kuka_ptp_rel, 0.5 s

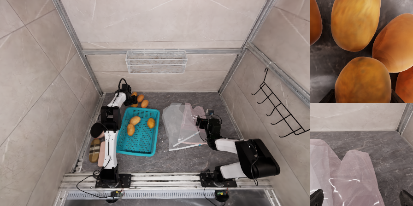R joints 7 82 18 45 14 2, 374 -300 122, 94 -13 -32, -13 -99 5, 92. L joints -3 142 121 -44 11 -12, 581 245 47, 41 -22 -89, 6 -96 26, 61. Camera -128 60 879, 65 0 -76, -1 -100 -1

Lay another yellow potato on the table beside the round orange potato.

L: PTP_REL {A1 0.14, A2 0.20, A3 0.30, A4 -0.14, A5 0.06, A6 0.06}
L: GRIP(58.8)
